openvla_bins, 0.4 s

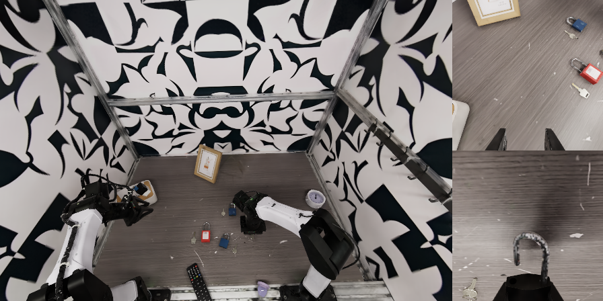R 113 363 797, 3 71 71, 100 -4 -1, 31. L -319 233 722, 55 16 82, 66 52 -54, 35. Camera 877, -2 -70 -72

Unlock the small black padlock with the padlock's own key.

129 127 149 128 128 128 0 128 128 128 128 128 128 96
